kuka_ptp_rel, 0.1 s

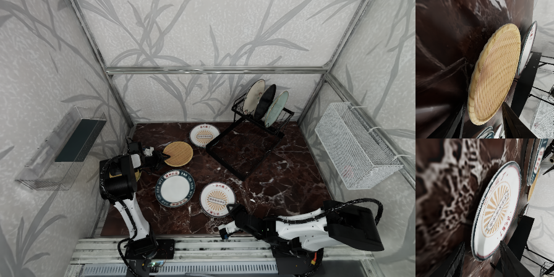R joints 76 79 16 16 29 -64, 149 -45 29, 62 47 -63, 48 40 78, 46. L joints 15 114 62 -12 47 -35, 425 293 35, 48 -63 -61, 39 -46 79, 48. Camera -120 65 883, 64 0 -77, -1 -100 0

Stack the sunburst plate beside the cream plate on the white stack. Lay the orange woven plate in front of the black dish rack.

R: PTP_REL {A1 -0.88, A2 1.36, A3 0.88, A4 0.74, A5 -0.68, A6 -0.82}
R: GRIP(47.1)
L: PTP_REL {A1 -0.67, A2 0.41, A3 0.31, A4 0.72, A5 -0.28, A6 -0.70}
L: GRIP(47.4)
